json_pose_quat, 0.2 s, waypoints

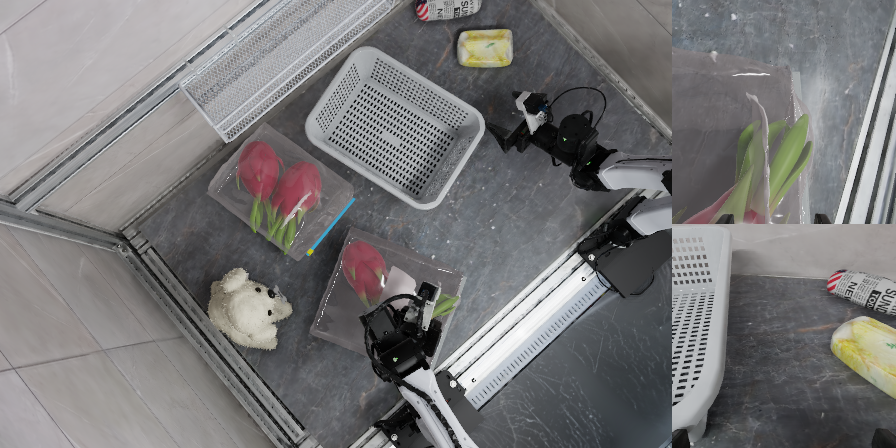R 385 -269 105, 94 11 -34, 12 -99 0, 93. L 156 167 108, -4 -64 -77, -86 -36 35, 40. Camera 305 304 1351, 11 -9 -99, -65 -76 0
{"right": {"position": [0.385, -0.269, 0.105], "rotation": [0.036, -0.816, -0.047, -0.575], "gripper": 0.093}, "left": {"position": [0.156, 0.167, 0.108], "rotation": [0.305, 0.812, -0.474, 0.153], "gripper": 0.040}}

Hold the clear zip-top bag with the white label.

{"left": {"position": [0.164, 0.158, 0.095], "rotation": [0.295, 0.820, -0.462, 0.165]}}
